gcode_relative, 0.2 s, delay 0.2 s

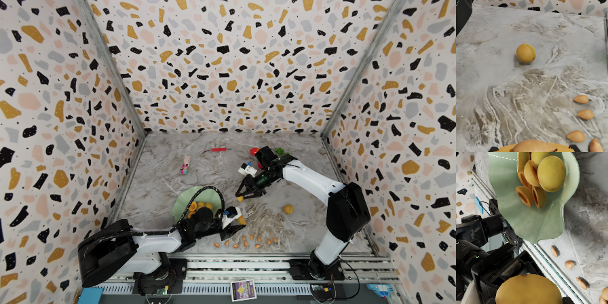R 235 -8 167, -29 75 -59, 16 -57 -80, 40. L 148 -4 118, 30 -91 -30, -95 -31 0, 44. Camera -137 54 876, 65 -1 -76, 0 -100 1

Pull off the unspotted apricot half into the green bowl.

T1 G91 G1 X4.9 Y48.0 Z-20.4 A-1.6 B-0.4 C-1.6 S37.5
T2 G91 G1 X0.0 Y0.0 Z0.0 A0.0 B0.0 C0.0 S41.8
